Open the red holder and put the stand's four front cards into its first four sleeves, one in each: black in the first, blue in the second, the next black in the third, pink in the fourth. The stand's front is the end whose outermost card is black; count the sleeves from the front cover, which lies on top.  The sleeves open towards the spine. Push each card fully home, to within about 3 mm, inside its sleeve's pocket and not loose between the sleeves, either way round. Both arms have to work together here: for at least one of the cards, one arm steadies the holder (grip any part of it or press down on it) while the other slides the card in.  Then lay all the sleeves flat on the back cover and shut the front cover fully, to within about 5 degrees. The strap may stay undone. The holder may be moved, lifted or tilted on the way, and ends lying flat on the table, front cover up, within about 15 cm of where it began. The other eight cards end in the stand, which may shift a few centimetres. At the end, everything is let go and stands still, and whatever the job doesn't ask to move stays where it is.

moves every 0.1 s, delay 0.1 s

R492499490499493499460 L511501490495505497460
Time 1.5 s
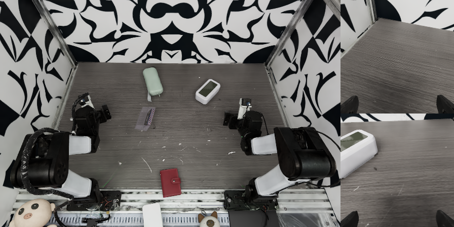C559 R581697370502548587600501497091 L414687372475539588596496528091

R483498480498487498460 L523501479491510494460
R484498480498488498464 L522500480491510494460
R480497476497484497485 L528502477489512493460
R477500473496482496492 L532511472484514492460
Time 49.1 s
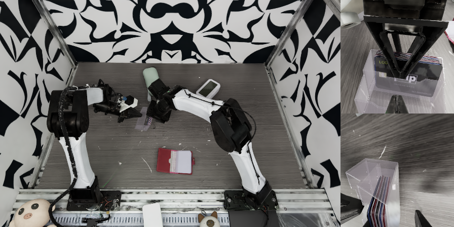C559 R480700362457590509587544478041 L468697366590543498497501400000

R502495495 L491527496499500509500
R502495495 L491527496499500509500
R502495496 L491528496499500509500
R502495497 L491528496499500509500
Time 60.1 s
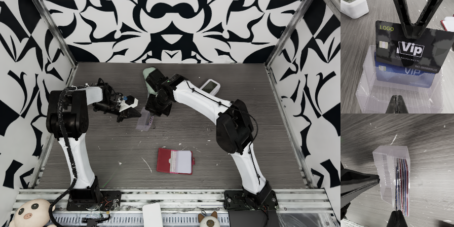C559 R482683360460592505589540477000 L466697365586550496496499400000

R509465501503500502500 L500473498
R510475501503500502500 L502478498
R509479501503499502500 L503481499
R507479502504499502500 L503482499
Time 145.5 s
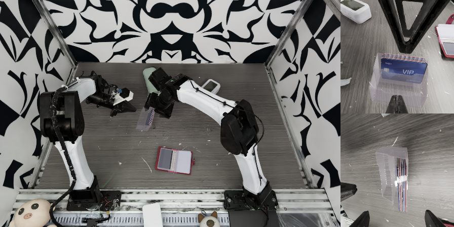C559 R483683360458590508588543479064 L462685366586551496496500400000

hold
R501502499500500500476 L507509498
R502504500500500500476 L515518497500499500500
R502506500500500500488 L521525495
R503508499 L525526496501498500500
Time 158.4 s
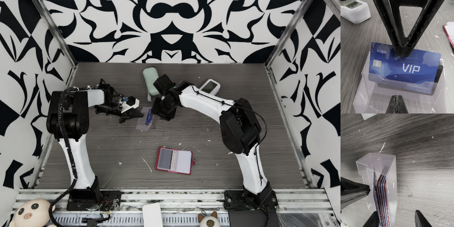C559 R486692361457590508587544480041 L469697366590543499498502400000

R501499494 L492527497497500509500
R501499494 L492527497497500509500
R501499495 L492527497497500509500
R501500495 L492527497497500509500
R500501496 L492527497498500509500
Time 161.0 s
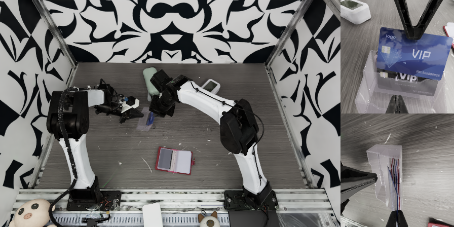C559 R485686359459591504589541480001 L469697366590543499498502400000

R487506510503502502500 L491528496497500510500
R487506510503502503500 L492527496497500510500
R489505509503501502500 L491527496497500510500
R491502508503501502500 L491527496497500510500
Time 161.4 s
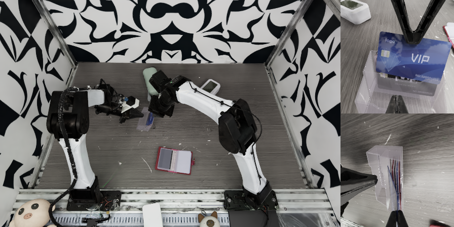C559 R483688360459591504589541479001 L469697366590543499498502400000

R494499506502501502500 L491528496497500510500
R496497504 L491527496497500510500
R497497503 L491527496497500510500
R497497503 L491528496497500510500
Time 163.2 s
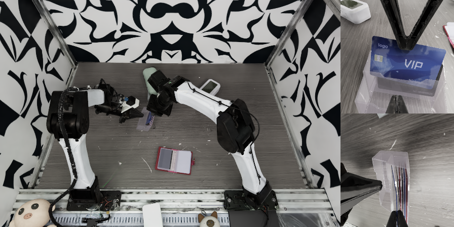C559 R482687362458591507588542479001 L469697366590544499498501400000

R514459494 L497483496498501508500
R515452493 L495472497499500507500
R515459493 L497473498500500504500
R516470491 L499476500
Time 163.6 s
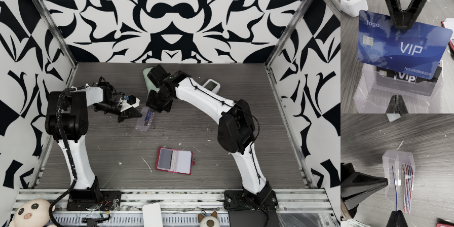C559 R481678363456589509587545480001 L468694365586551498498499400000

R517484488498499497500 L501484499
R516491489497499497500 L501489500
R515491490498499497500 L501489500
R515491491498499497500 L501489501
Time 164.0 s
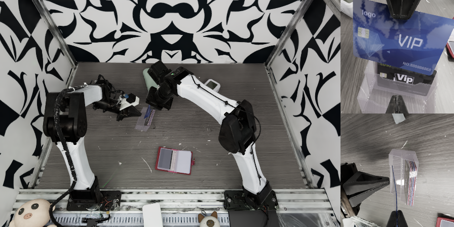C559 R482676362457590509587544480001 L467693364586551497498498400000

R513491492498499498500 L501489502
R510495494 L501490502
R506501496 L501494501
R502505497
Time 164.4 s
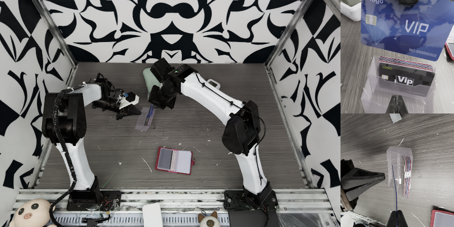C559 R486672361457590508588543480001 L467690365586551498498500400000

R500505498
R498503500
R498503500
R498502501
R498502501
R498502501
R498502501
R498502501
R499502501
R499502501
R499502501
R499502501
R499502501
R499502501
R499502501
R499502501
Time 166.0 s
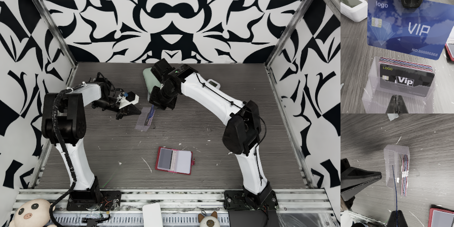C559 R486673360458590507588543480000 L467690365586551498498500400000

R500502501
R504500492500497507500 L503488496499500499540
R509498484500494514500 L505474491499499498540
R513495477501492520500 L508464484500498496540
R510476481506491526500 L510458478500498495540
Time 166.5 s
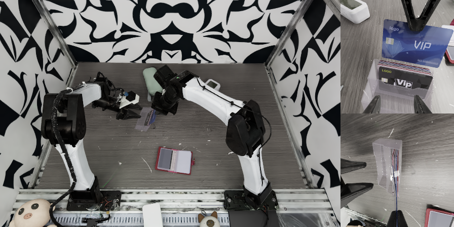C559 R490682354455589499587544479000 L469685363586550499498501400046

R503464486510490532500 L514467471499496493540
R500465486510489533500 L516479467498495491525
R500471483509488532500 L518491464498494489509
R501476482508488531500 L518493470501493489500
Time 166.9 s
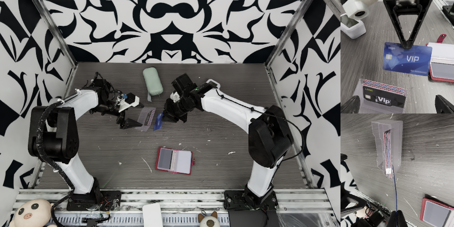C559 R495679349436577498576563484000 L473678353589545500501499400089

R498476488508490524500 L513493486503494492500
R497473489508491523500 L512490492505494492500
R497471491509491522500 L511491495505494492500
R502475487508492521500 L511494490504495493500
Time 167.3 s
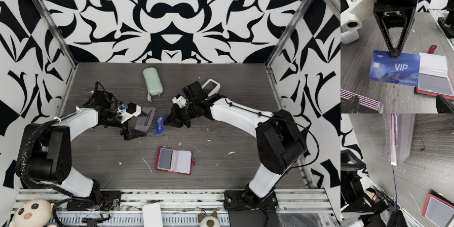C559 R496679344422563494563577490000 L477677343593538505506496400090

R502477490507493517500 L509492495504496494500
R502478490507494515500 L507490501505497495500
R501479490507494514500 L506490501505497496500
R503482489507494513500 L505492498504497497500
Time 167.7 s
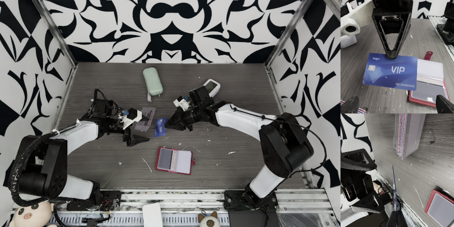C559 R498678340415552491552585493000 L480677338594532508510496401090

R503483491506495512500 L505493498504498498500
R504483492506495512500 L504494499504498498500
R504483491506496512500 L504495500504498499500
R504483491506496511500 L503496498504497499500
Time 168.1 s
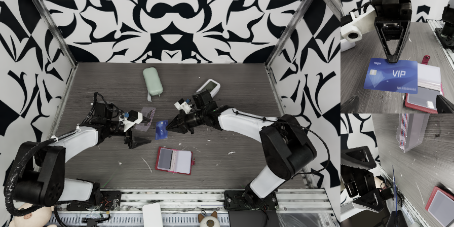C559 R499679338412546489547588495000 L481676335595530508510496401090

R502482492506496510500 L502496501504497499500
R501481496506497508500 L501496504504497500500
R500482497505498507500 L500497507504497501500
R501484498504498505500 L500498507504498501500
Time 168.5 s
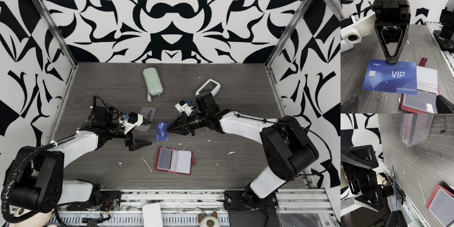C559 R499678337410542488542591498000 L482675334596528508510495401090

R501485497504499504500 L499498507505498501500
R501486498503499504500 L499499507505498501500
R501488498503499503500 L499499506504498501500
R501493499 L499500505503498501500
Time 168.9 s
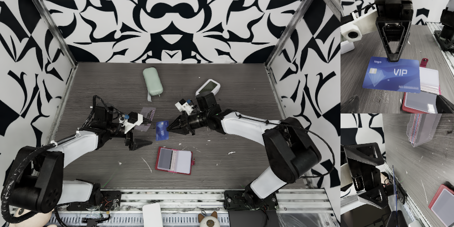C559 R499675336409539488539592501000 L482675334595528510511497401090

R501498499 L499500503
hold
hold
hold
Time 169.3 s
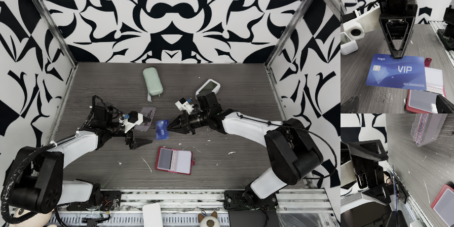C559 R500674336408538488538592501000 L482674335595529511512500401090

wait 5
L504499502501505504500
L508497504502509507500
L509495505503510508500
L510500503502508506500
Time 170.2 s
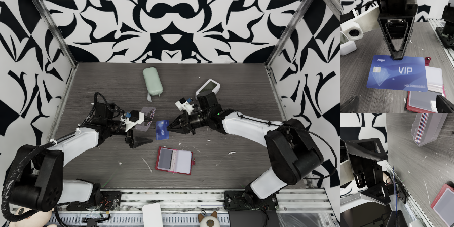C559 R500674336408538488538592501000 L484672337594532507507503400090

L508507497499505504500
L508510496498503503500
L509507500
L509505501
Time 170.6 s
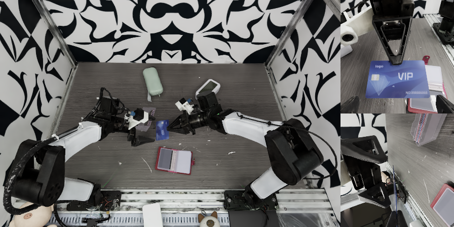C559 R500674336408538488538592501000 L486673336594535504503503400090

L509506502
L506505502
L504505502
L502506501
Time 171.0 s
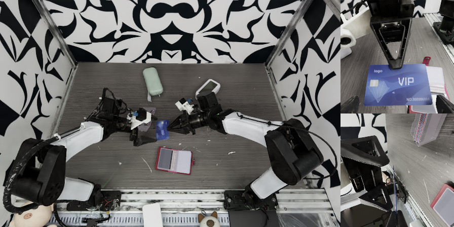C559 R500674336408538488538592501000 L488673337594535504503504400090

L502506500
L502506500
L502506499
L502505499
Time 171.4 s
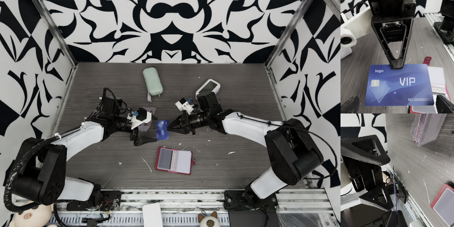C559 R500674336408538488538592501000 L488674337593535504503504400090

L501502499
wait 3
L501501500
L501501499
hold
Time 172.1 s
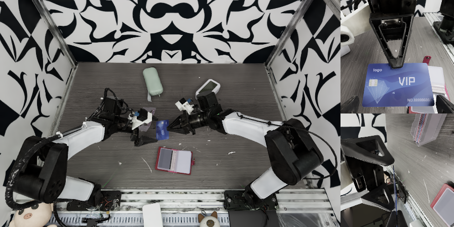C559 R500674336408538488538592501000 L488675336593536503502503400090

hold
hold
hold
L500500500500500500489
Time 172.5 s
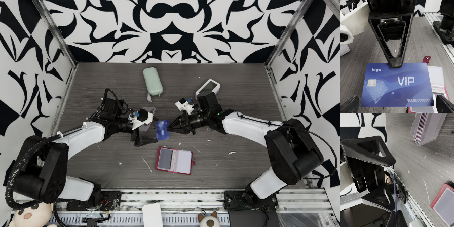C559 R500674336408538488538592501000 L488675336593536503502502400090

L500500500500500500489
L500500500500500500494
L500500500500500500495
L500500500500500500495
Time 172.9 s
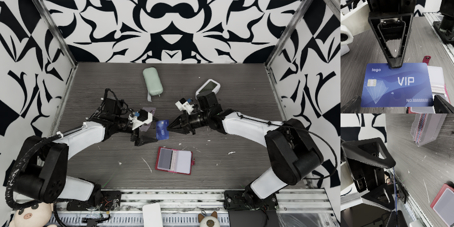C559 R500674336408538488538592501000 L489675336593536503502502400084

L500500500500500500495
L500500500500500500505
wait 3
R500500500500500500518
R500500500500500500518
R500501500500500500513
hold
hold
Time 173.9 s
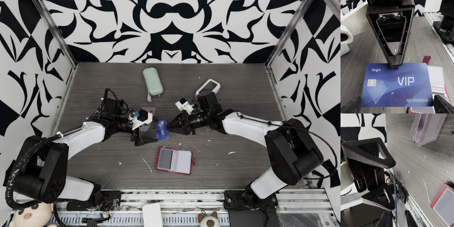C559 R500674336408538488539592501018 L489675336593536503502502400084

hold
R503498501
R507497501
R518492502
R527488503
R529498491500498496500 L499507492500500505500
R527510479500496492500 L498513484499500511500
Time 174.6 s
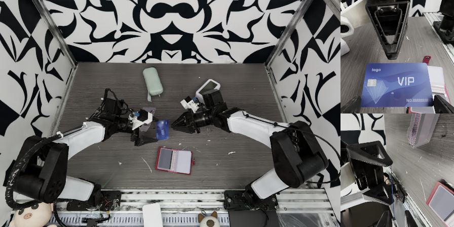C559 R508673338409540492540591501018 L489676336593536503503502400084

R519515475500495491500 L498514482499501512500
R521524471500496487500 L496513480500501514500
R524528470500497484500 L494514479500501516500
R522524475500498486500 L494512481500501514500
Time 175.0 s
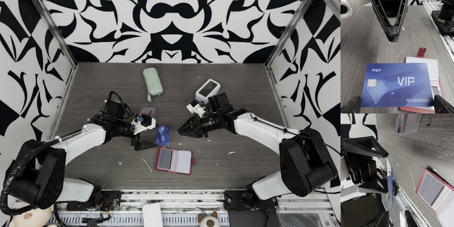C559 R513676332413547489547588504018 L489679331589546501501501400084

R522524477500498486500 L493513481499501515500
R521524479501498486500 L493514482499500515500
R520524479500498486500 L493514482499500515500
R516518484500498489500 L494510486500500511500
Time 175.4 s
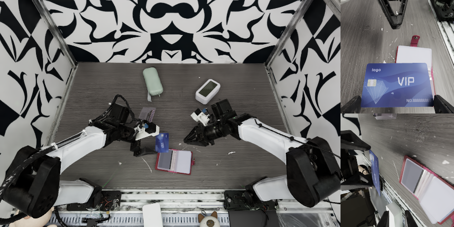C559 R520683324421560489559580506018 L488684325580560499499500400084

R512517488500499492500 L493511490500500508500
R510517490499499494500 L494512491500500506500
R508517490499499495500 L495512491500500505500
R506513494499499496500 L497509492500500504500
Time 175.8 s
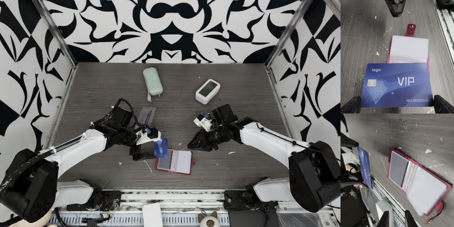C559 R523687321424564488564577507018 L487687322576565499500499400084

R504511495 L498506496501500503500
R504510496 L499504497502500502500
R504510495 L500504498502500502500
R504510496500500498500 L500505497
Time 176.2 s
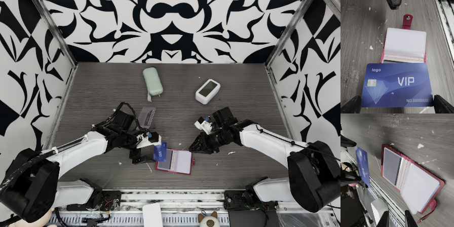C559 R524690319426566487566575507018 L486691319573568498499498400084

R502507498
R501504500
L500497501
L500497501
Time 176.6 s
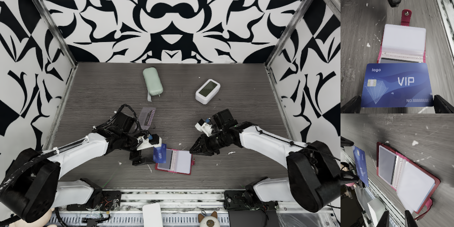C559 R525692318427567488567574507018 L486692319572569498499498400084

L500497500
L500498500
hold
hold
